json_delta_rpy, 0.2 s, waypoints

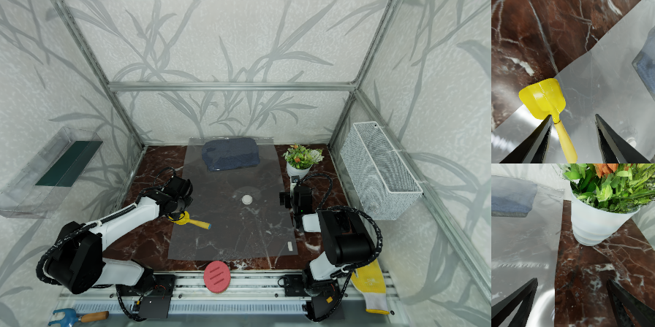R 376 -285 65, 86 -4 -52, 3 -99 11, 95. L 290 213 90, 44 8 -89, 74 -59 31, 60. Camera -129 -69 883, 64 1 -77, 0 -100 -1

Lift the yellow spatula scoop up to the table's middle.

{"left": {"position": {"x": -41.6, "y": -31.7, "z": -4.2}, "rotation": {"roll": -12.1, "pitch": 13.6, "yaw": 11.9}, "grip": 0.55}}
